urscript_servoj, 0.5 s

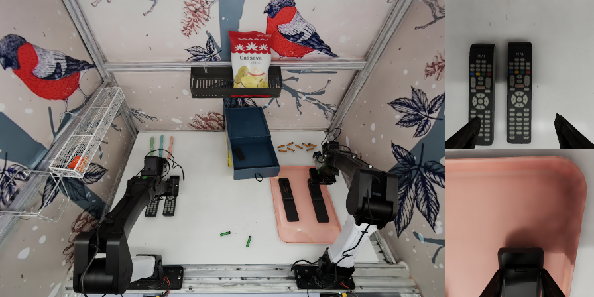R joints -10 109 75 -46 -1 -8, 376 -374 37, 15 0 -99, -5 -100 -1, 42. L joints -2 75 49 -37 0 -1, 309 297 109, 45 0 -89, 0 -100 0, 80. Camera -116 53 880, 64 1 -77, 0 -100 -1
servoj([-0.1813, 1.9104, 1.3051, -0.7994, -0.0168, -0.1474]) # right
rq_move(143) # right
servoj([-0.0264, 1.3022, 0.8564, -0.6392, 0.0019, -0.0222]) # left
rq_move(42) # left

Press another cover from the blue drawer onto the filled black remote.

servoj([-0.1797, 1.8950, 1.3381, -0.8493, -0.0149, -0.1463]) # right
rq_move(144) # right
rq_move(43) # left
